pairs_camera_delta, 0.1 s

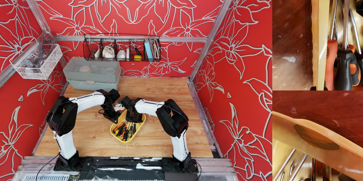R -21 217 909, -9 55 83, 99 17 0, 13. L -137 213 862, 25 78 58, 77 20 -60, 5. Camera 850, 1 -66 -75

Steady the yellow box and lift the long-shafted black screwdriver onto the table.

R: position x=-1 y=-1 z=+2 rotation rx=+0.4 ry=+0.0 rz=+0.2 grip=-1 | L: position x=+0 y=+0 z=+0 grip=-5
